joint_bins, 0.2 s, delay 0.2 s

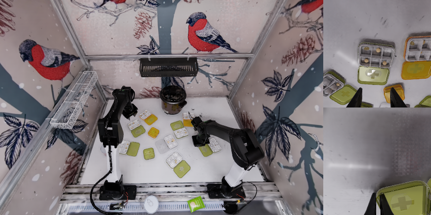R joints 22 101 60 -51 1 17, 269 -198 16, -2 -1 -100, 8 -100 1, 4. L joints -4 129 125 -84 2 -44, 446 269 121, 4 -1 -100, 65 -76 3, 36. Camera -118 50 887, 65 0 -76, -1 -100 -1

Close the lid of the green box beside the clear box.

128 118 128 128 126 126 4 128 128 128 128 128 128 100
